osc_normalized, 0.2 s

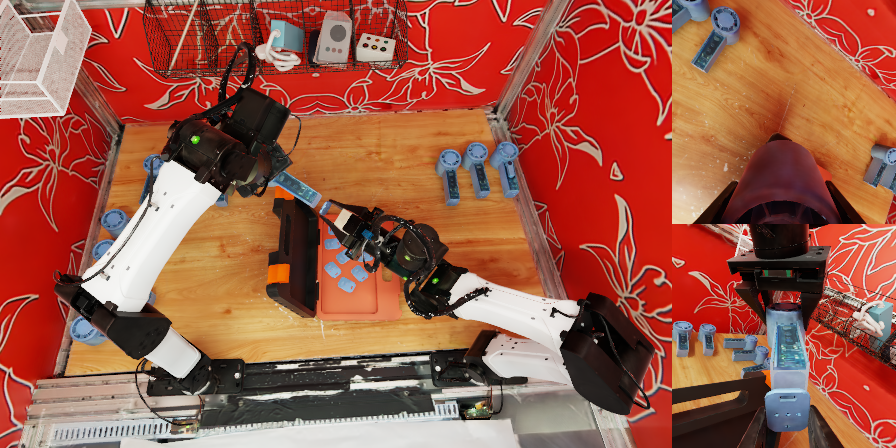R 250 6 268, 60 80 6, 72 -57 40, 28. L 335 128 297, 56 -2 -83, 49 -80 35, 58. Camera -103 5 888, 47 -1 -88, -3 -100 0

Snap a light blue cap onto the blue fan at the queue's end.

[-0.002, 0.003, 0.005, 0.004, -0.004, 0.003, 0.57, 0.000, 0.000, 0.000, 0.000, 0.000, 0.000, 0.63]
